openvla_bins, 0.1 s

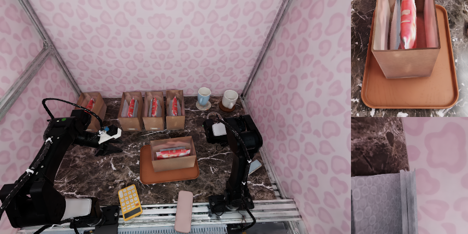R 352 122 956, 90 8 42, 41 -47 -78, 9. L -237 125 719, 77 32 55, 11 79 -61, 39. Camera 881, 1 -61 -79

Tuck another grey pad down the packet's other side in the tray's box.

128 127 124 124 128 128 7 128 128 128 128 128 128 109
